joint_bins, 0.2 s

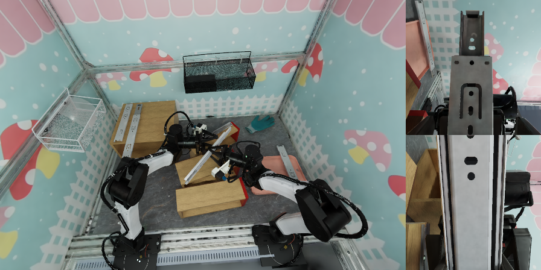R joints 26 80 33 47 -40 -89, 307 -40 236, 42 91 0, 2 -1 100, 41. L joints -29 112 71 41 66 -90, 354 -63 240, -8 -100 0, 0 0 100, 77. Camera -104 2 863, 63 -2 -77, -6 -100 -3

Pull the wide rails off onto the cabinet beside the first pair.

128 128 128 128 128 128 0 128 128 128 127 128 128 212
